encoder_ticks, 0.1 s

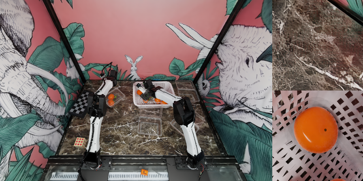R joints 30 132 106 -29 5 -25, 515 -30 70, 54 20 -82, 70 -64 31, 65. L joints -6 142 125 -43 -33 -41, 593 317 91, 48 48 -73, 69 -72 -1, 79. Camera -122 61 882, 64 -1 -77, 0 -100 1
2388,3551,3252,1723,2110,1760,65,1976,3661,3473,1558,1669,1579,79

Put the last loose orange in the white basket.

2388,3523,3254,1744,2109,1758,66,1976,3661,3473,1558,1669,1579,80
